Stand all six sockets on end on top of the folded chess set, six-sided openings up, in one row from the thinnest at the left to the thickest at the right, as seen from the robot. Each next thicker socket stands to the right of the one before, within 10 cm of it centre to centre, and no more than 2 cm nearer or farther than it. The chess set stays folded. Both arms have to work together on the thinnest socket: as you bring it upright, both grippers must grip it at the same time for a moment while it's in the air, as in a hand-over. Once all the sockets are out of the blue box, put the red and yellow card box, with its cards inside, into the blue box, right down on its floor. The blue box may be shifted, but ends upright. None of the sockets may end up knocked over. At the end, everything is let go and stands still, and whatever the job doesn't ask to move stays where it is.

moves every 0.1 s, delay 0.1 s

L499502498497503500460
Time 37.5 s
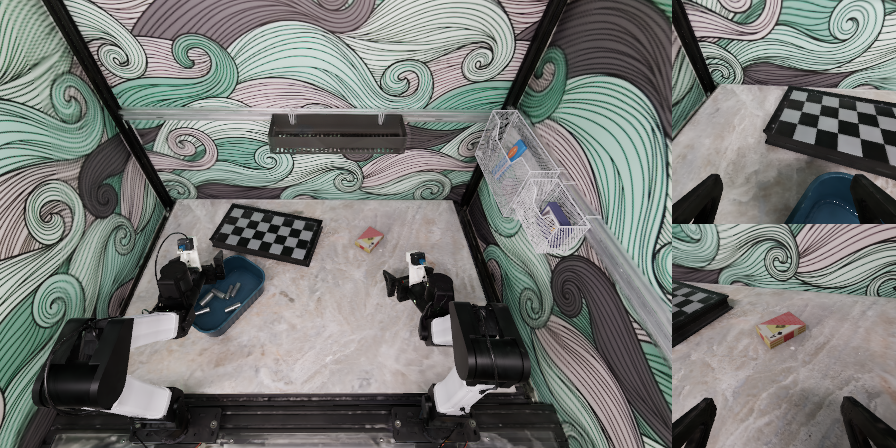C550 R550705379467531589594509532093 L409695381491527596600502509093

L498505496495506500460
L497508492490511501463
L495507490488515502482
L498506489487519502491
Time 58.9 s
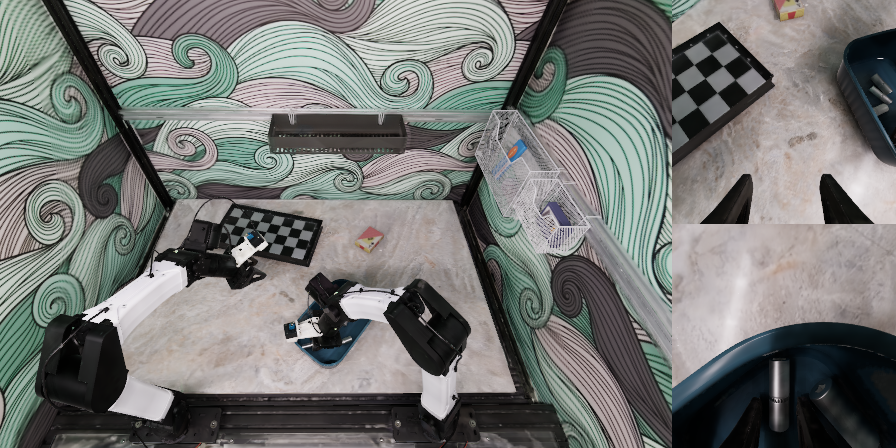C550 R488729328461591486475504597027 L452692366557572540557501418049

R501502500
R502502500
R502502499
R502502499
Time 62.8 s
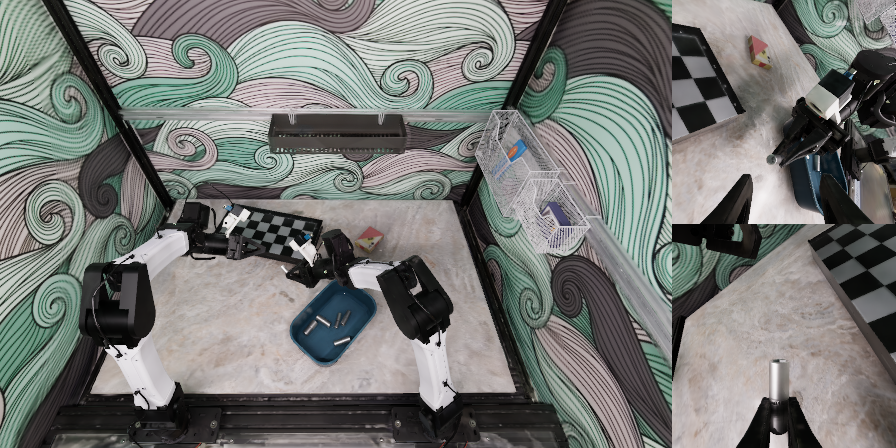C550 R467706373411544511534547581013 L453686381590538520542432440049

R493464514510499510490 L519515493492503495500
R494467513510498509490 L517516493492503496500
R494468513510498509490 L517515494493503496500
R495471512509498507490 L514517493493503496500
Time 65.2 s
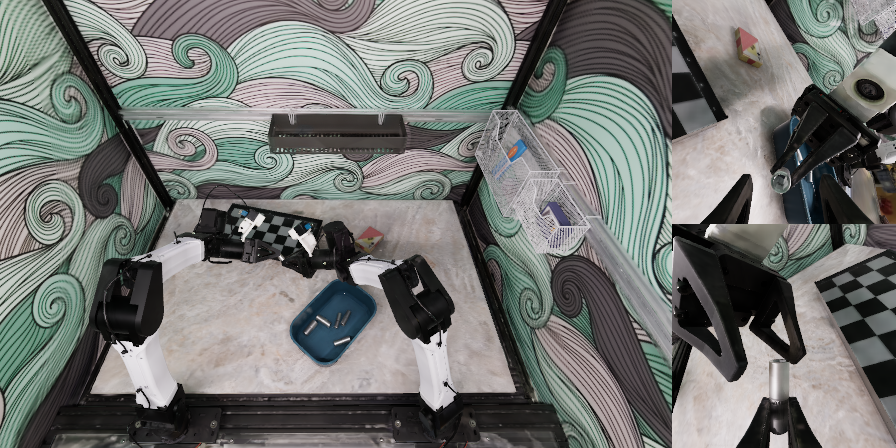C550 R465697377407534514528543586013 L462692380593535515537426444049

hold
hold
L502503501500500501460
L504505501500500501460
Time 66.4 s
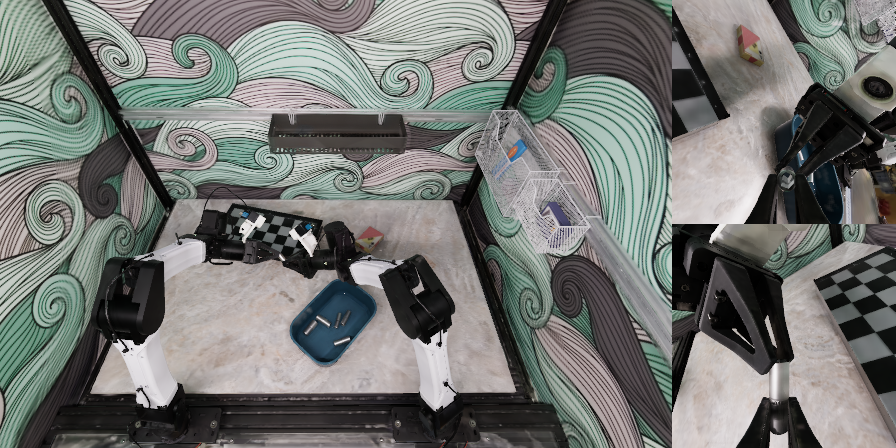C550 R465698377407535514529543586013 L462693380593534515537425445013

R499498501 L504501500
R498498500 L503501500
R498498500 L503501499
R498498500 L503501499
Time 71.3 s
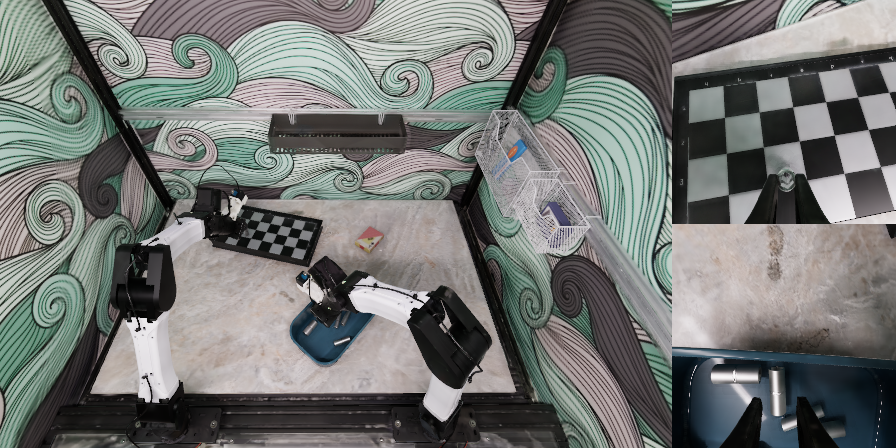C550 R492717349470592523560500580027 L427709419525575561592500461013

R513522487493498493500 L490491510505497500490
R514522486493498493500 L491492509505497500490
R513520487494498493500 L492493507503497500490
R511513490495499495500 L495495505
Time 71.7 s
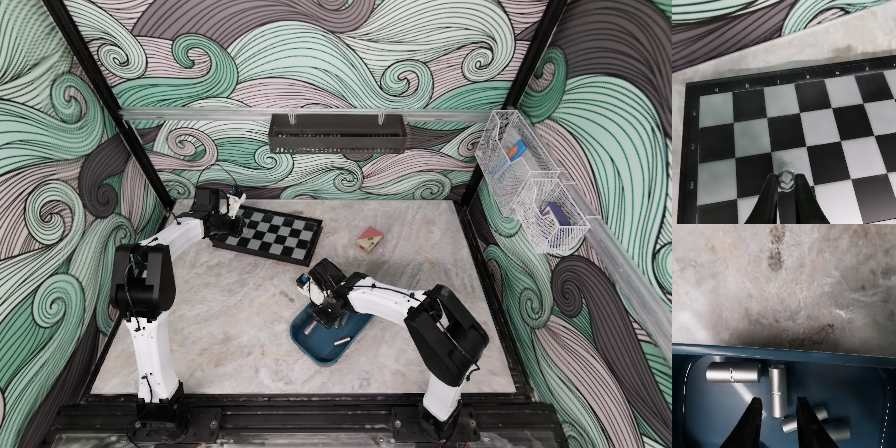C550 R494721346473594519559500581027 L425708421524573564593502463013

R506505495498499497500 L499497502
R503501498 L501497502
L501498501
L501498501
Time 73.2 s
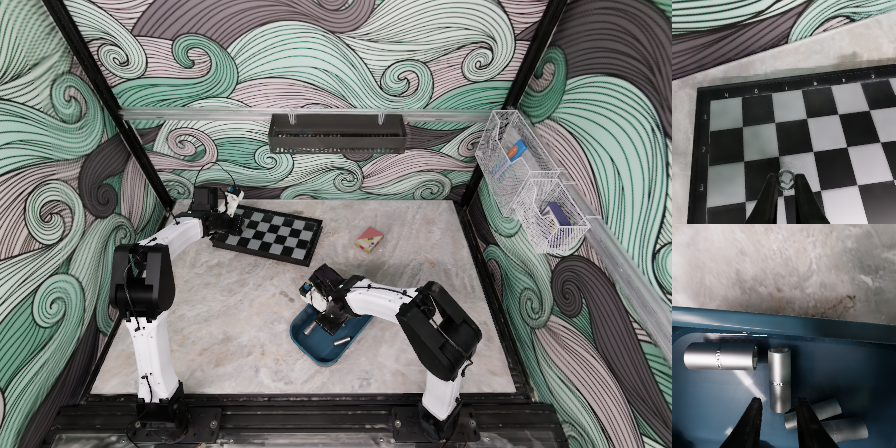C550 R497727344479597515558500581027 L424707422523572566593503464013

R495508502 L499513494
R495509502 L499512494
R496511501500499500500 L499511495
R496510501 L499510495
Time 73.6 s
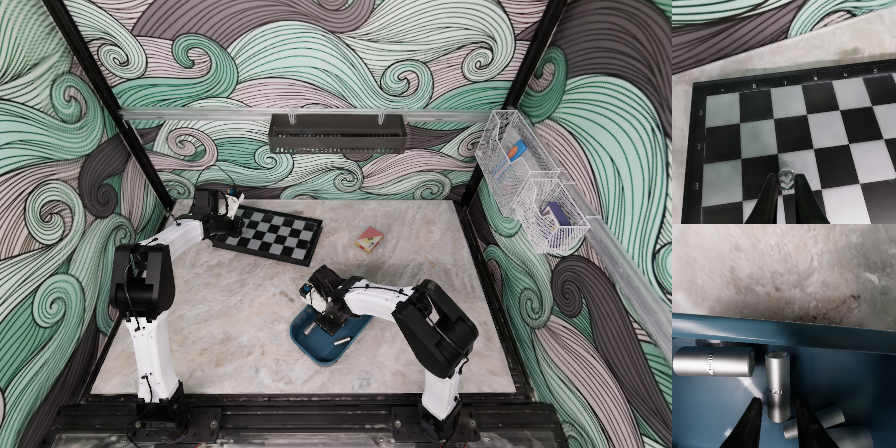C550 R497729345479597515558500581027 L424709421523572565593502464013

R496507501 L499508495
R496503501 L499507496
R496502501 L499507495
R496502501 L499507495
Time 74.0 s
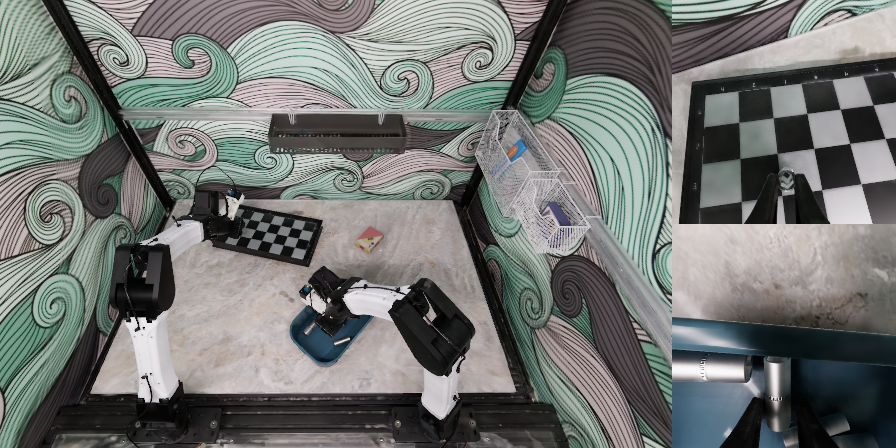C550 R497730345480597514558500581027 L424710421523572566593503464013

R496502501 L499507495
R497502500 L499507495
R498502500 L499507494
R498502500 L499507493
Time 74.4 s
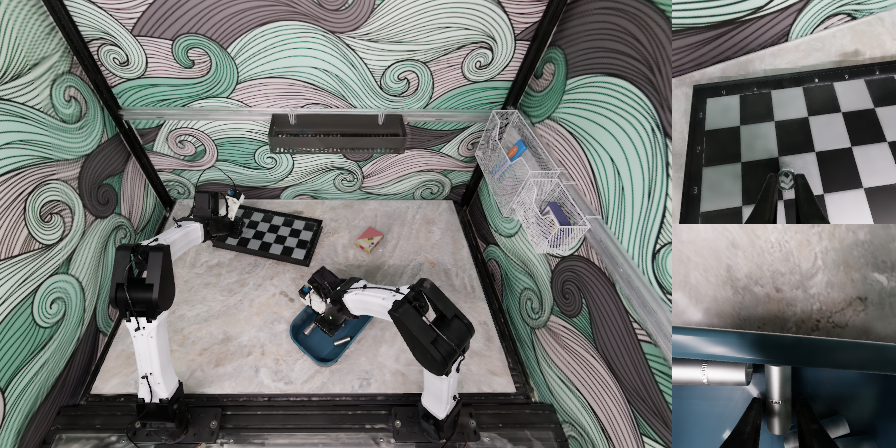C550 R497730345480597515558500581027 L424710422523570567593503464013

R499502500 L499507493497500500490
R499502500 L499507493497500500490
R499502499 L499507493496500500490
R499502499 L499506493496500500490
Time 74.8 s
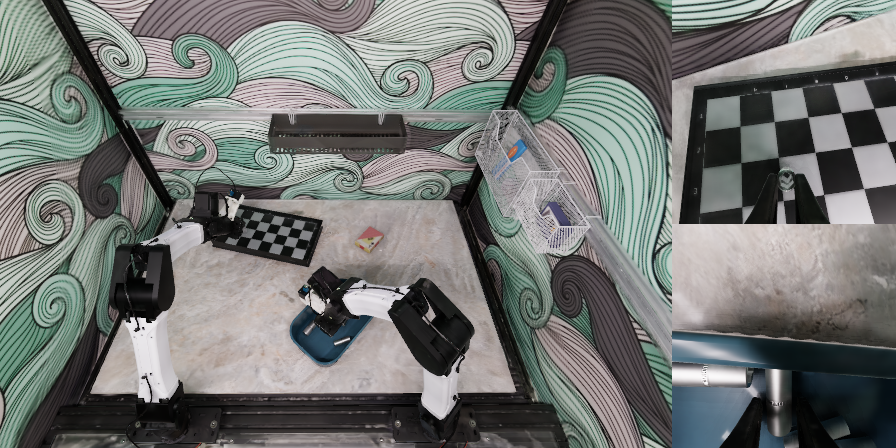C550 R496730345479597515558499582027 L424710422524569568593504464013

R500502499 L499506493496500501490
R500502499 L499505494497500500490
R500502499 L499505495497500501490
R500502499 L500505495
R500502499 L500505496
R501502499 L500504497
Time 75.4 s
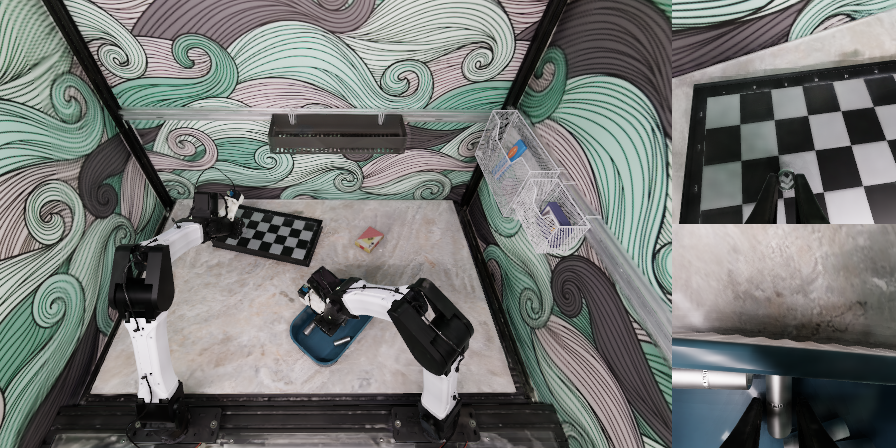C550 R496730345479597515558499582027 L424710421524570567593503464013

R501502499 L500504497
R501502499 L500504498
R501502499 L501504498
R501502499 L501504498
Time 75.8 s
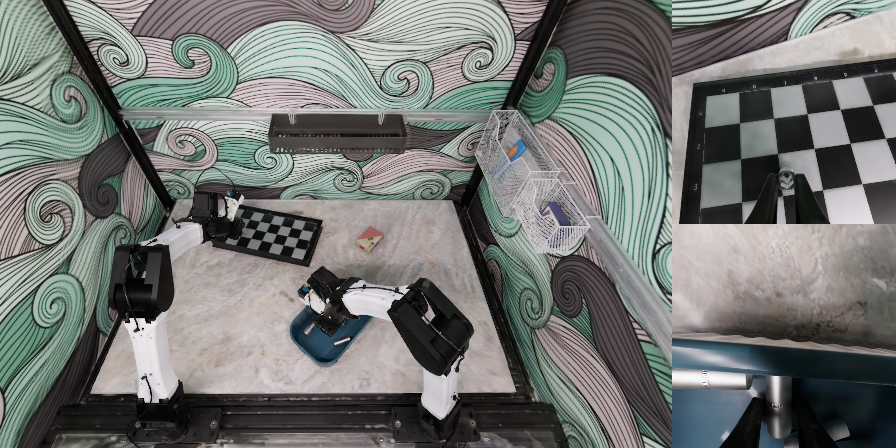C550 R496730345479597515558499582027 L424710421524570567593503464013

R501502499 L501504498
R501502499 L501504498
R501502499 L501504498
R501502499 L501504499
R501502499 L500504499
R501502499 L500503499
R501502499 L500503499
R501502499 L500503499
R501502499 L500503499
R501502499 L500503499
R501502499499500500473 L500503499499500499537
R501502499499500500473 L500503499499500500537
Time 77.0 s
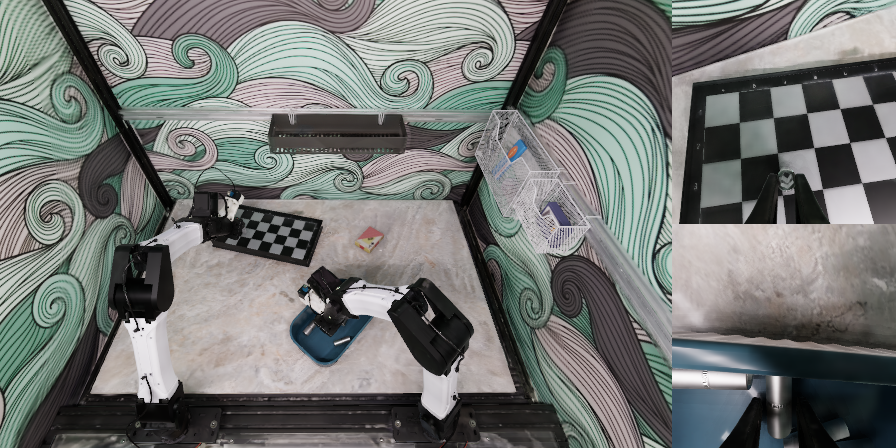C550 R496730346479596516558499582016 L424711420524572565593502464023

R501502497499500500485 L500499502501500500527
R502501497499500499485 L501479518511500499500
R502498497499500499485 L500462522515500499500
R502494497 L499457518515500499500
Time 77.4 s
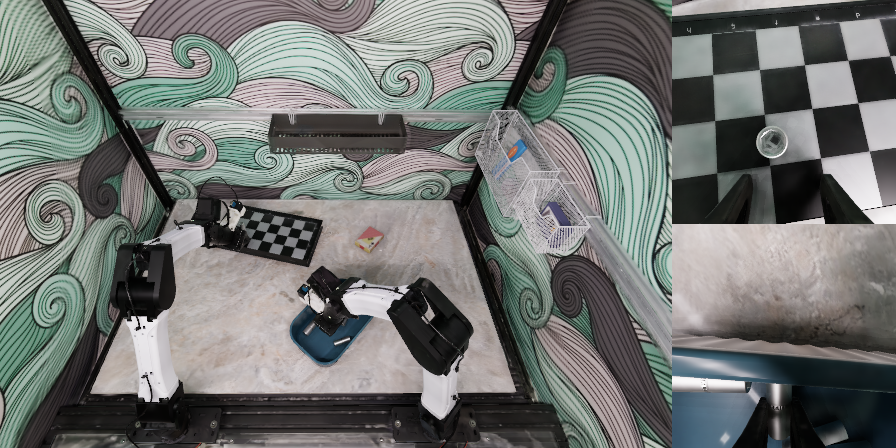C550 R496730346479596516558499582016 L424719414523580555593498464049

R502487497 L501448511513502497500
R502480497 L504439504511503495500
R501467498 L511433498508505492500
R500455500 L517432496506508489500
R493443508504502505490 L523436495503510487500
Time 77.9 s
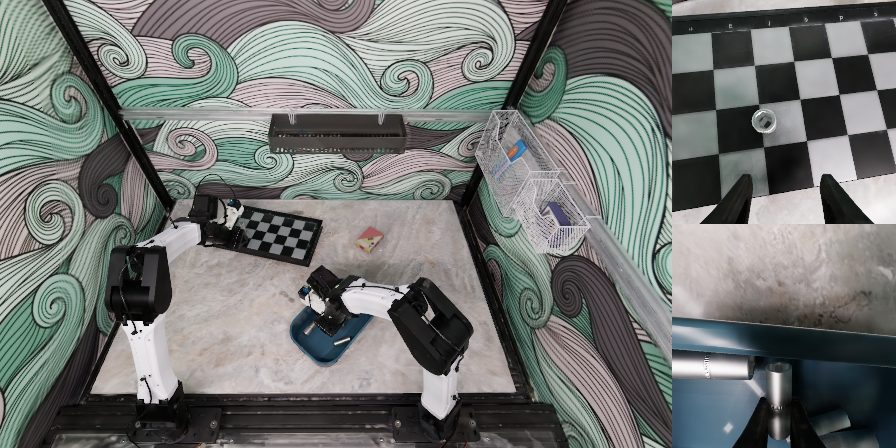C550 R498728344484598511558500582016 L425712409527582551592493462049

R487435515507503509490 L527441492500511485500
R481438522510506514490 L529446487498511485500
R478444527511509517490 L531450484497512484500
R475451531512512520490 L533454481496513483500
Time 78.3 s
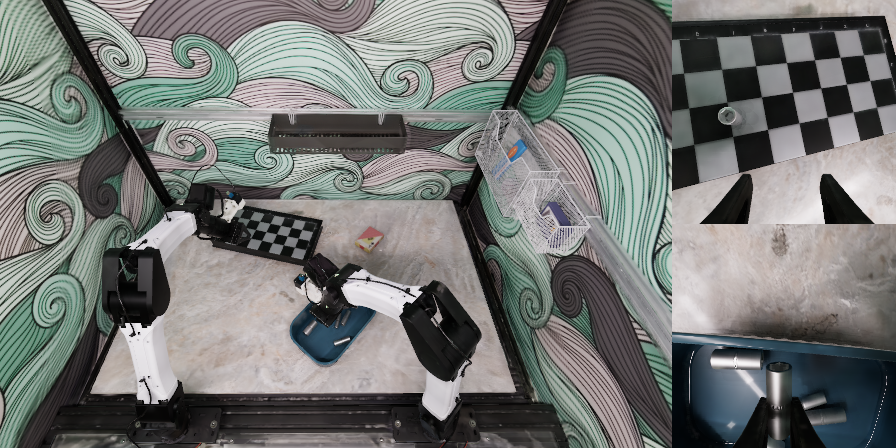C550 R493716347477596516559501581016 L431703404540583540588478457049

R470452538514514523490 L533457481495513482500
R465450544517515526490 L535462480494513482500
R460448550519515529490 L537468479493514482500
R457449554521516530490 L539477478492514481500
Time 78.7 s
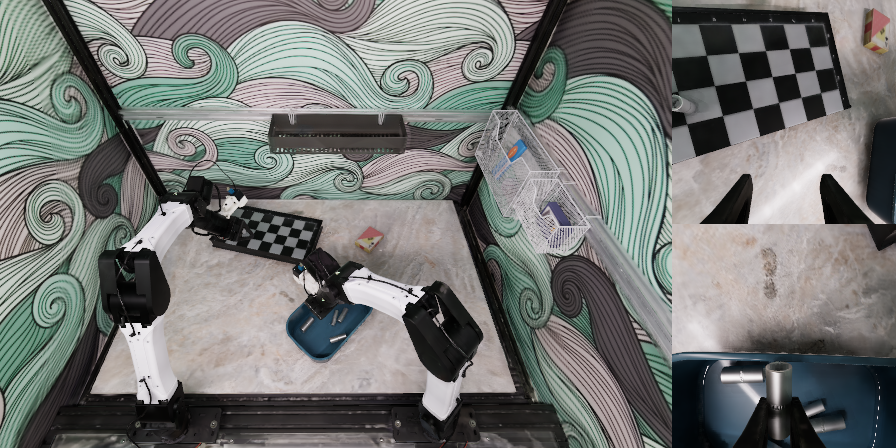C550 R487712354466590526567504574016 L438694397555580526579461454049

R458454554520516530490 L540483477490515481500
R460462553519517529490 L539486477490514481500
R462468553519517529490 L538485479491514481500
R464471552519517529490 L538487479493513481500
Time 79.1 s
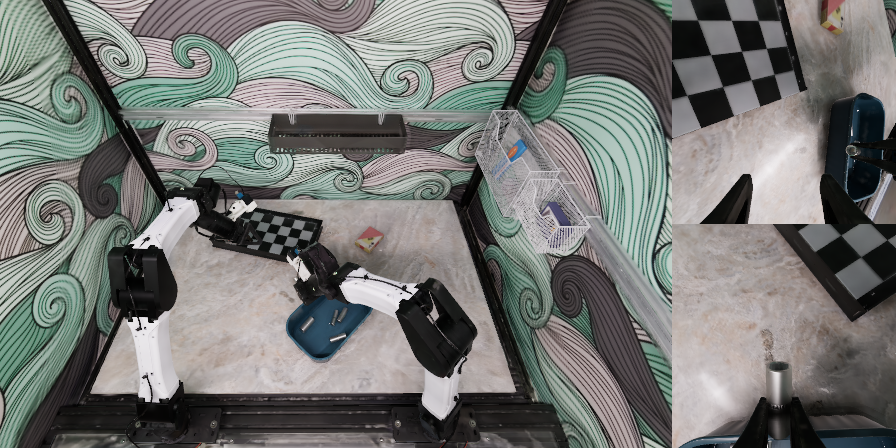C550 R475709366451577541574512566016 L447693389567574506567442453049

R466473550519517529490 L538489481494512481500
R474471539516514523490 L530489489498508485500
R482466528514510518490 L529493495500506487500
R489461518512507514490 L528495499503504489500
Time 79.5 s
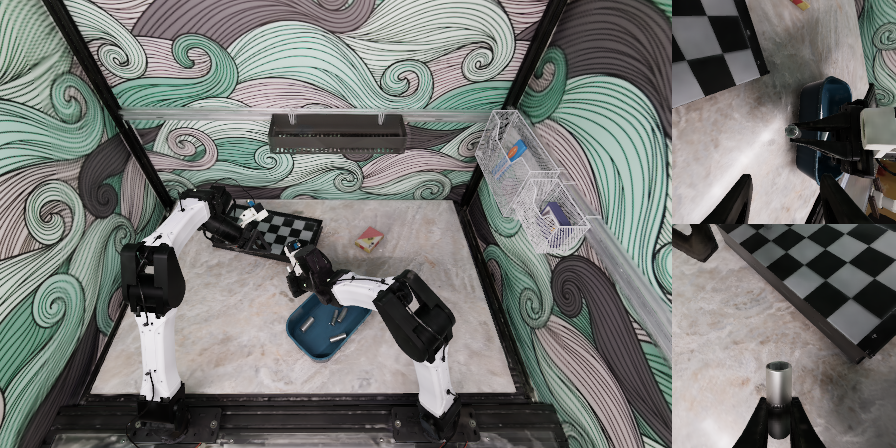C550 R468712375445565552579518559016 L454694382575566492557431455049

R492462515510505511490 L524496502504503490500
R495467511508504509490 L524500504504502492500
R496470510507504508490 L523499508506501492500
R497472508507503507490 L522501509506500493500
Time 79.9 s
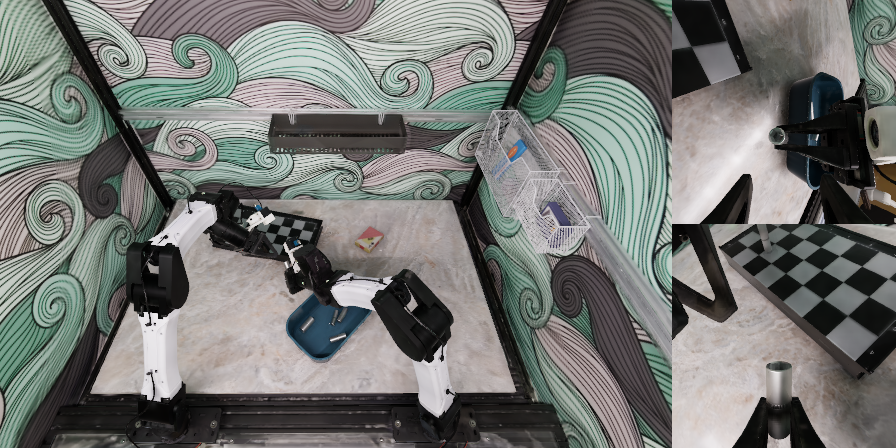C550 R467708377444560556579520558016 L459696380576564489554428456049

R498476506505502505490 L518498510506500493500
R499480503504501504490 L517495511507500493500
R499485501503501503490 L516494511508500493500
R499492500 L517496510507500493500
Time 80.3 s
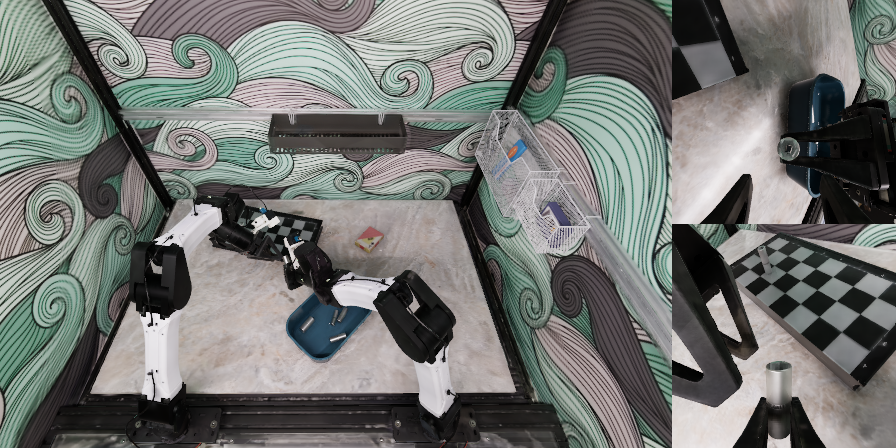C550 R466702379442555560579521557016 L462698380576564488553428456049

L518496509507500493500
R501504499 L519494510507500493500
R500504499 L517492510507500493500
R499502499 L516490509507500494500
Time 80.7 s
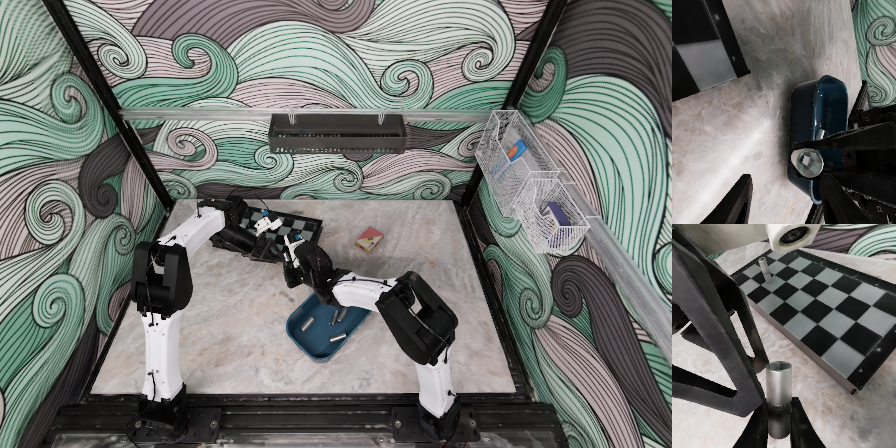C550 R467702379443554562580521556016 L463700380576564489554428457049

R498501499 L515489508507501494500
R498501499 L514489508507501494500
R498501499 L514489508508501493500
R498501499 L514488508508501493500
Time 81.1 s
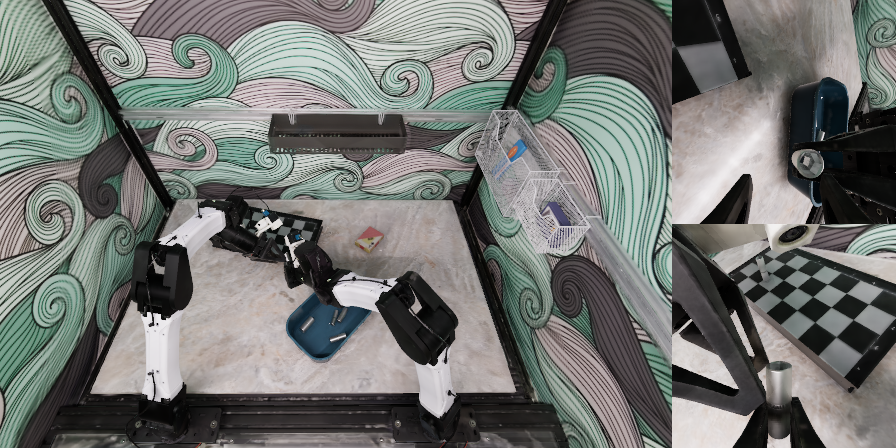C550 R467702379444555562581520556016 L463701380577563489554428457049

R498500499 L513488506507501494500
L509488505506501496500
L503490504504500497500
L497492504503499498500
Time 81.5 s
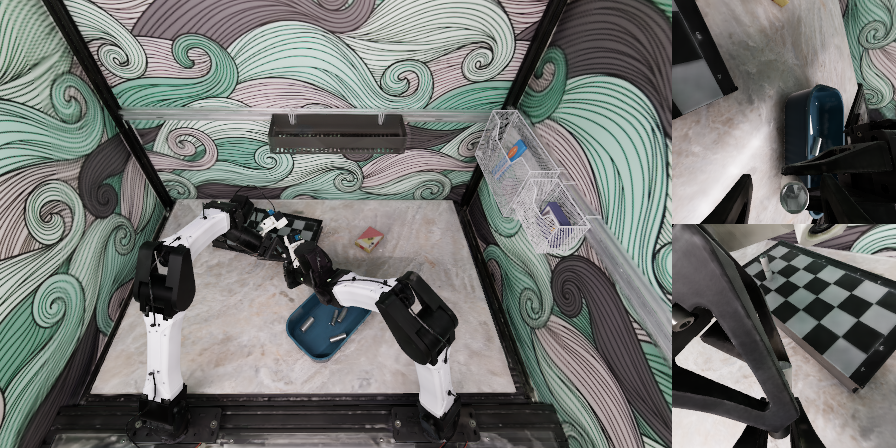C550 R466702379442554561579521557016 L468700381579560490550427453049

L496493504
R501502501 L496494502
R501502501 L497496501
R501502501 L497499501
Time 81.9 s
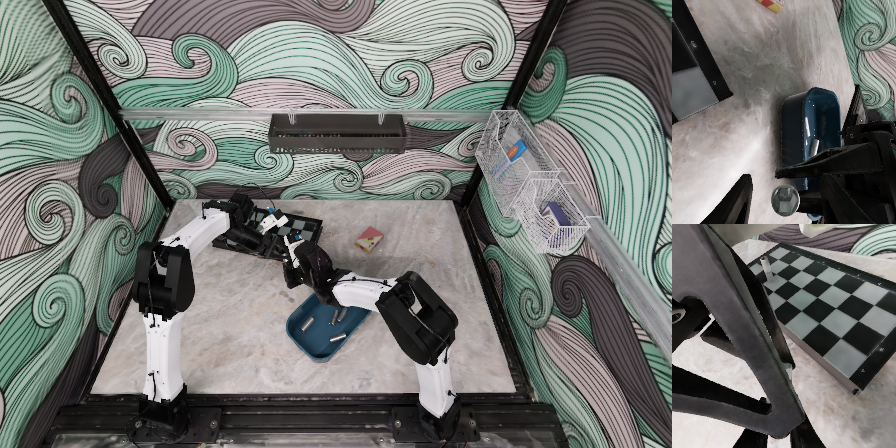C550 R466702379442554561579522557016 L468698381580559491549427451049

L497501501
L497502501
L498502500
hold
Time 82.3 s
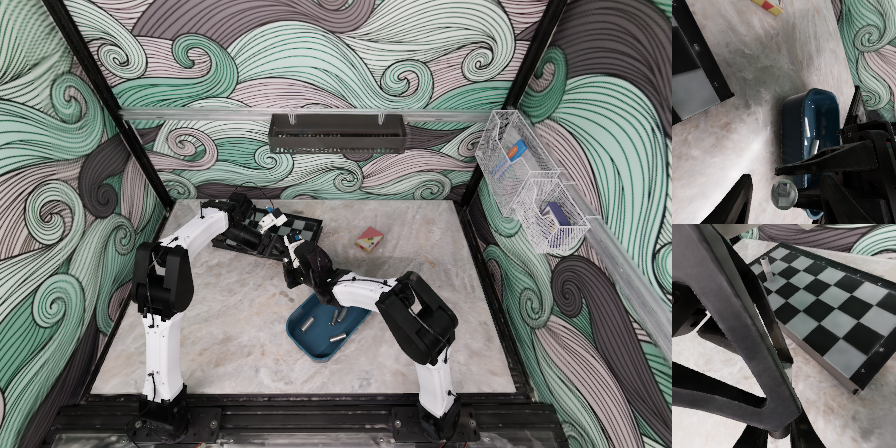C550 R466702379442554561579522557016 L468697382580559492549427452049

hold
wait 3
L500501500500500501460
L500501500500500501460
L500501500500500501470
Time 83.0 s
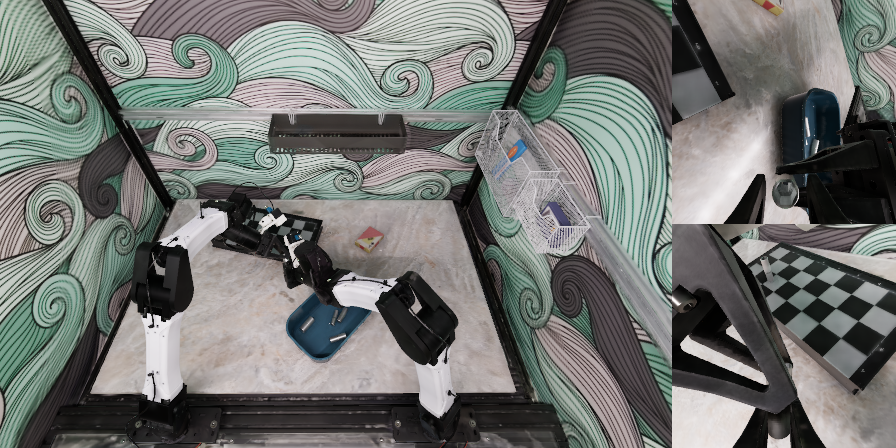C550 R466702379442554561579522557016 L467698382580560492549428452016

L501500500500501500484
L501500500500501500484
L501500500500501500484
hold
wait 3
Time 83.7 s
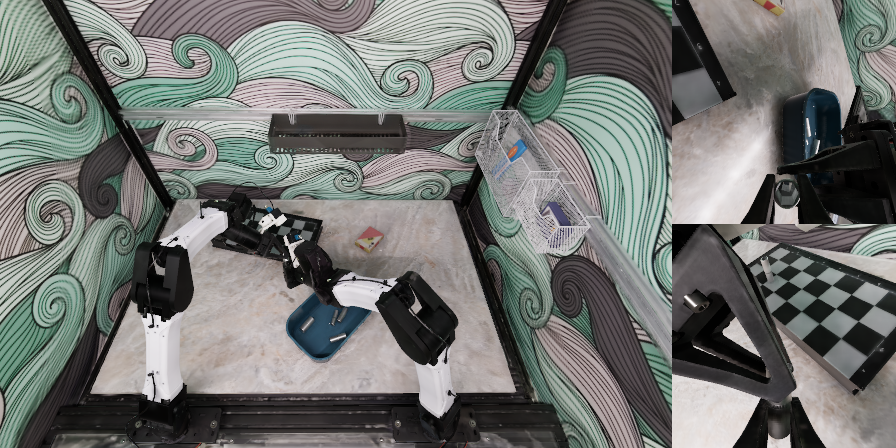C550 R466701379442554561579522557016 L467698382580560492549428452016

R501503499
R501503499 L500502500
R501503499 L500502500
R501504499 L500502500
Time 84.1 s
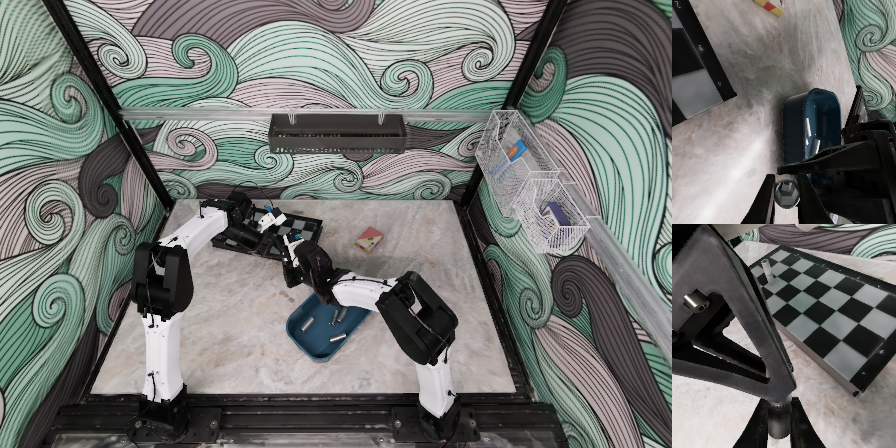C550 R466701379442553561579522557016 L467697382580560492550428451016

R501504499 L501502499
R501503499 L501502499
R501503499 L501502500
R501503499 L500502500
R501503499
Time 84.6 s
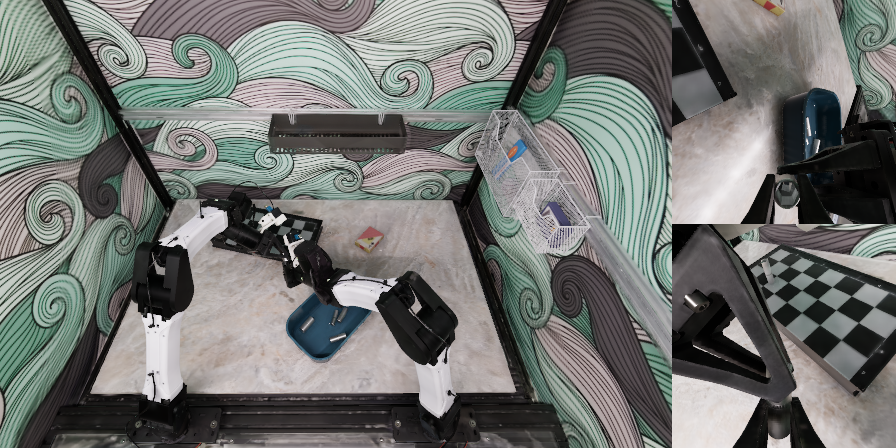C550 R466702379442554561579522557016 L467698382580560492549428451016

R501502499
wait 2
R501501499499500499517
R501501499499500499517
R501501499500500499514
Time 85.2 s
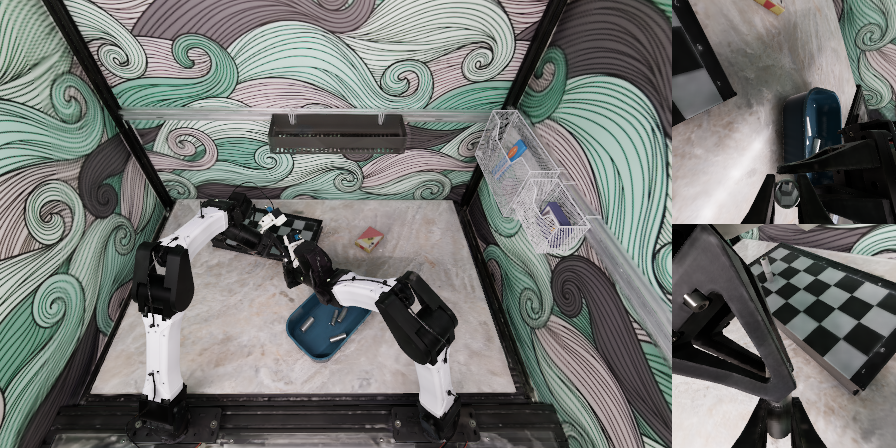C550 R466703379442555560580522557030 L467698382580560492549428450016

R499498501
R503493496501500501500 L496498501499498501490
R507489491500501501500 L492495503500498502490
R512486482495506501500 L490495510503495504490
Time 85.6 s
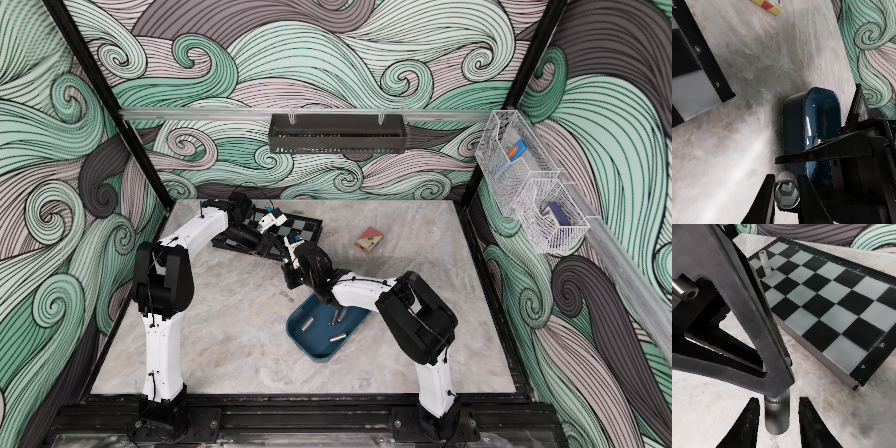C550 R467704378443557560580521556030 L467698382580560491548428450016

R515479475491512502500 L487493517507493507490
R513474473488517503500 L488495524511491510490
R513479473486520503500 L490496527514489513490
R514489475484522502500 L493495529516488514490
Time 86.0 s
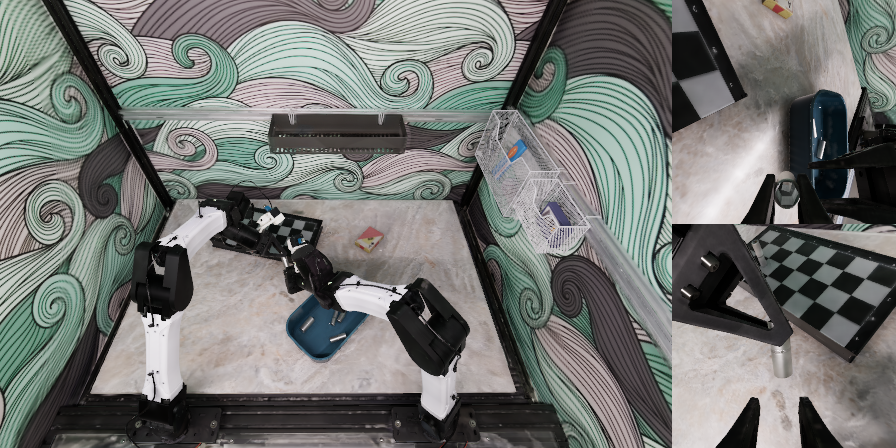C550 R470700370450563559585526545030 L465699385577564497554432451016

R514492477483523502500 L494492529517487514490
R514489478483524503500 L495490531519487514490
R514487478484524504500 L497490531519488513490
R514487478484524504500 L498490532519488513490
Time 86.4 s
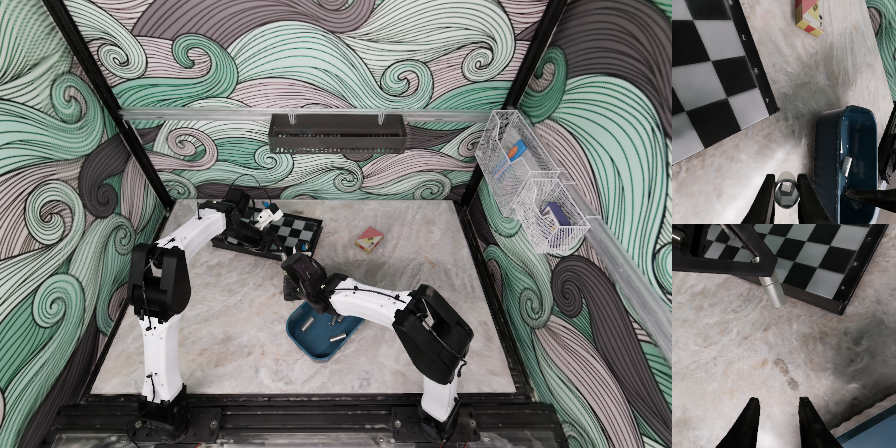C550 R473703363462575555593531521030 L464702391569572510566444449016

R514490477484524503500 L497489533519487513490
R514493476484524503500 L496488534520486514490
R514495475484525502500 L495485534520486513490
R515499475484525502500 L495483535521486513490
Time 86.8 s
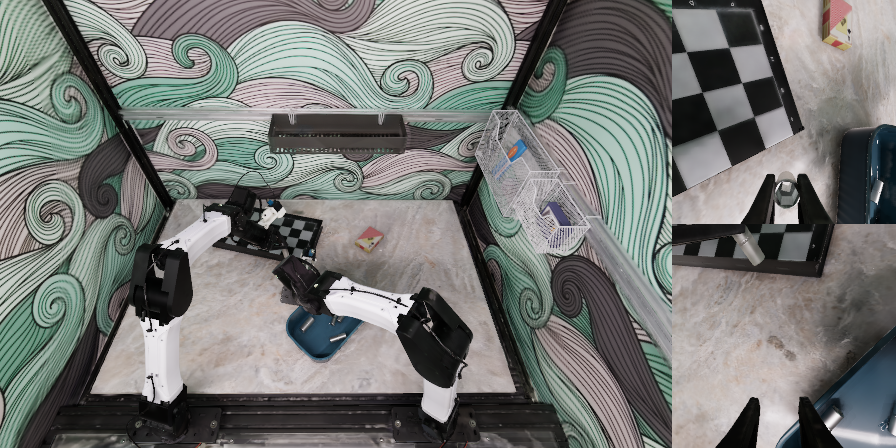C550 R476703356472583548594534496030 L464705397559578523575458449016

R515502475484524501500 L494482536522486513490
R515507475483524501500 L494481536522485513490
R515512474482524500500 L494480536522485512490
R513516473481523500500 L494479537522485512490
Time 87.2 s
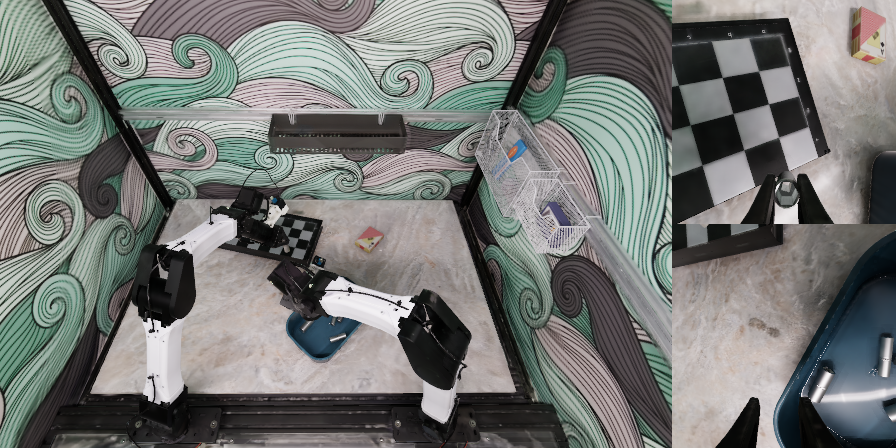C550 R480705350481590540590532470030 L464707404547580537583474451016

R512519471481523500500 L494479537522485511490
R509523474483520500500 L493482536522485511490
R506524478485517500500 L494485534520486510490
R504523483488514500500 L493489530518487509490
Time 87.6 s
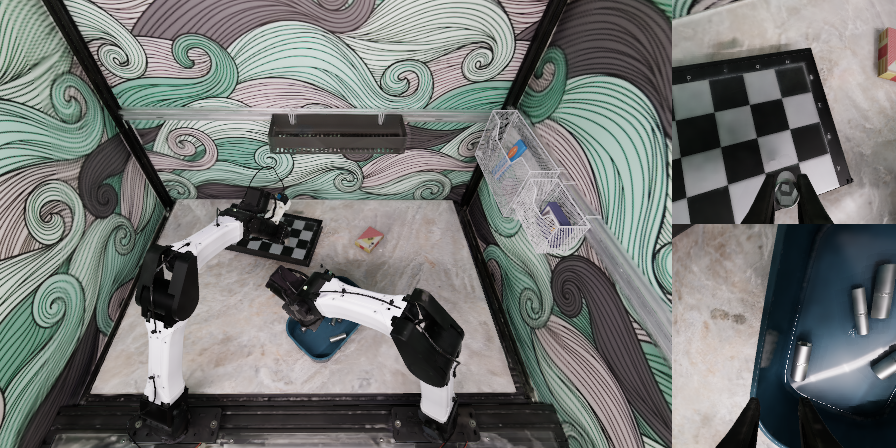C550 R482711343487595528581526448030 L464706410535579551588490454016

R503522487491509500500 L493493526515488506490
R503519491494505499500 L494498521512489505490
R502517493496503499500 L494502518509491504490
R502515496498502499500 L495502516508492503490
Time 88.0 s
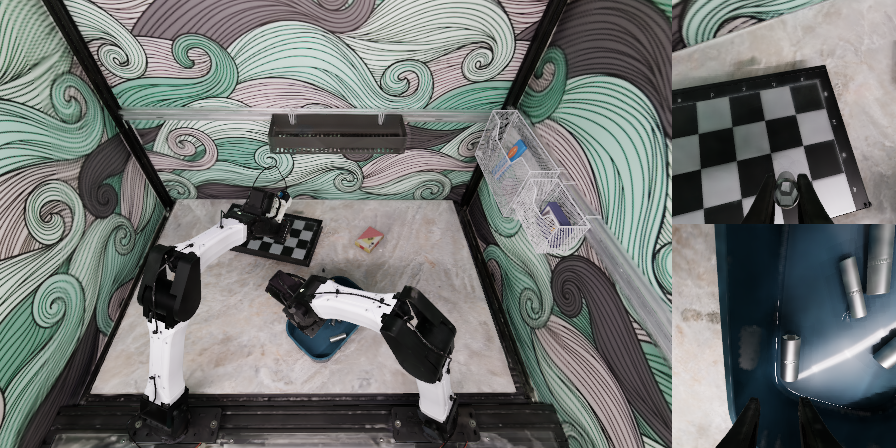C550 R482717342489597523577523441030 L463706413530576558590497457016

R502514496 L496501515508492502490
R502513496 L497500514508492502490
R502513497 L497499514508493502490
R502513496 L498499513508493502490
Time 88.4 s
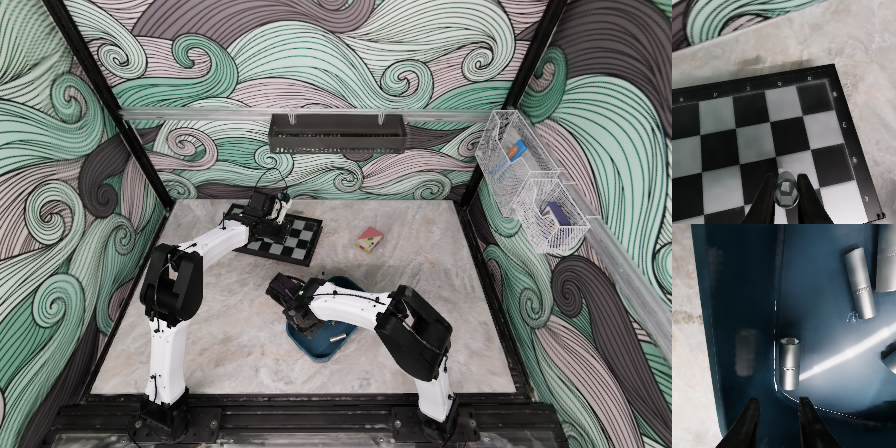C550 R481720342488597523577524440030 L463708414528576559591499458016

R503510496 L497498512507493502490
R504507495 L497496512507493502490
R504505495 L497495512507494501490
R504505495498500498500 L497494511507494501490
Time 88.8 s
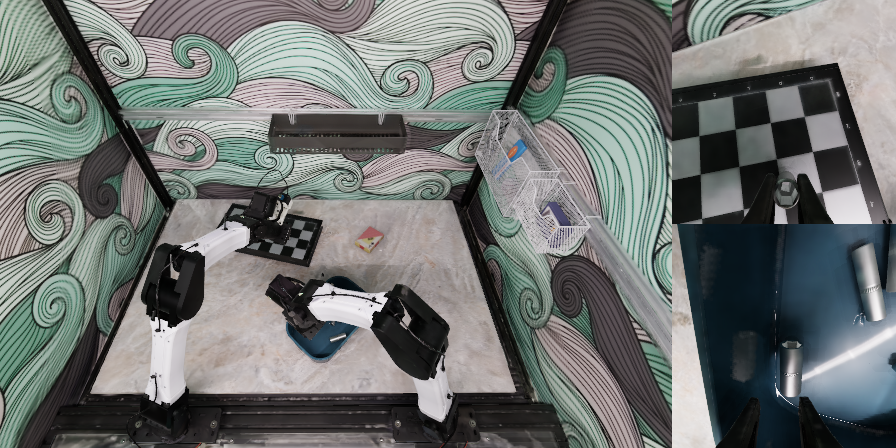C550 R481721342488597523577524440030 L463709415527576560591500459016

R505505495498500497500 L497494511507494501490
R505505494498500497500 L498495510506494501490
R505504495498500497500 L498495508504496500490
R504503495 L498497505503497500490
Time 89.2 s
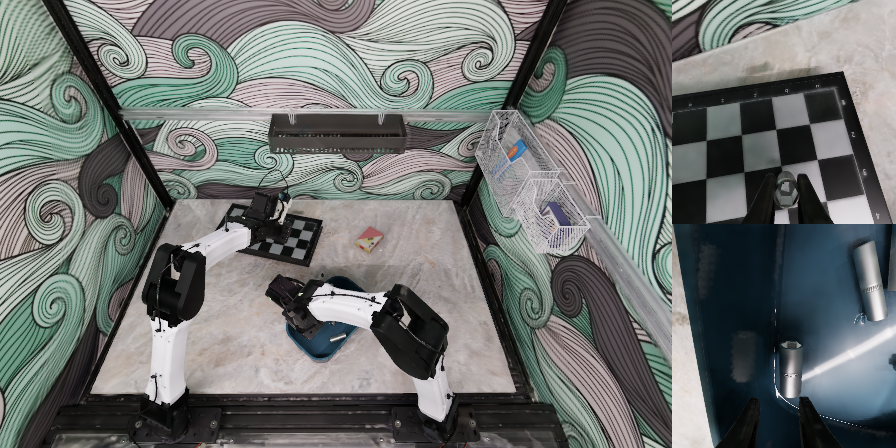C550 R481722342488597523577523440030 L463708417524573564593503463016

R504502497 L498499502
R503502498
R502501499
hold
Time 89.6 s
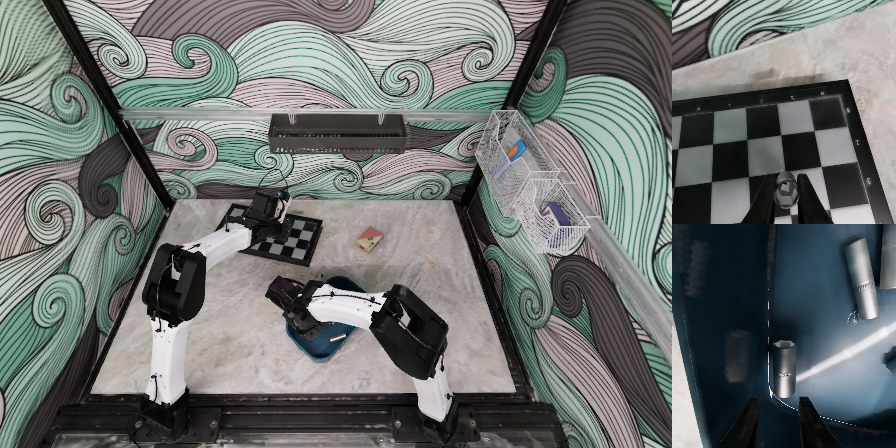C550 R482722341490597522577521440030 L462707418523572566593503464016

hold
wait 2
R500503501496500501500 L500503499
R501507501492500501500 L500506499
R500511502492500502500 L500507500
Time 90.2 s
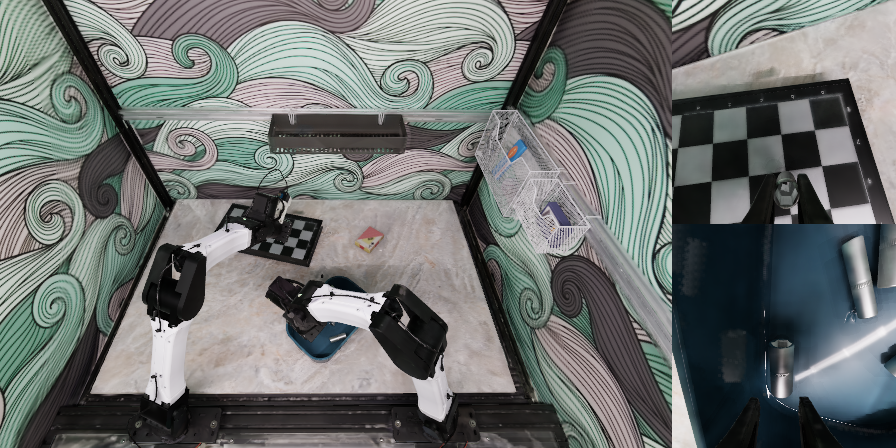C550 R482724340490598518577519439030 L462708417522572566593503464016

R498510504494500502500 L501506501
R494505506497499503500 L501505502
R494505505498498503500 L501505501
R495506505498498502500 L501505501
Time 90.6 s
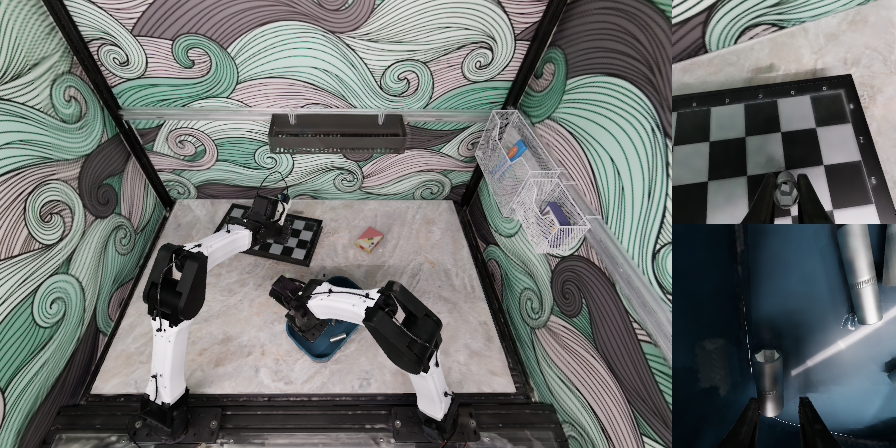C550 R483728340490599513576515437030 L462710417522572565593503464016

R495506505499498502500 L501505501
R495505507 L501504501
R495503507 L501504501
R496503507 L501503501
